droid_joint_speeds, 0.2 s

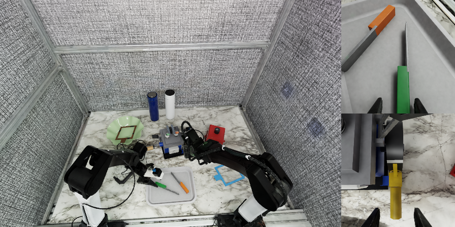R joints 35 91 56 -24 14 21, 337 -118 100, 55 9 -83, 17 -98 1, 39. L joints -26 107 50 -31 49 87, 201 63 25, -32 -68 -66, -91 42 1, 36. Camera -124 6 885, 68 -3 -73, -5 -100 -1

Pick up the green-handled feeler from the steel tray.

[0.00, 0.00, 0.00, 0.00, 0.00, 0.00, 0.57, -0.02, 0.02, -0.01, 0.03, 0.01, -0.01, 0.62]
